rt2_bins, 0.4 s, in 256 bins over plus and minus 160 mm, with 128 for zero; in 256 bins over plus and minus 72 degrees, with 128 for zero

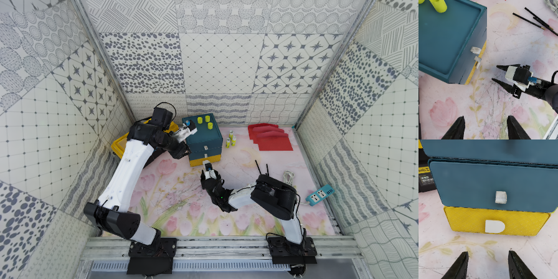R 338 68 88, 92 26 -29, 28 -96 4, 40. L 319 159 314, 34 -45 -82, -79 -61 1, 42. Camera -110 63 901, 63 -1 -77, -1 -100 0

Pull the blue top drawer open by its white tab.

0 128 124 180 127 133 127 138 128 128 128 128 128 128 132
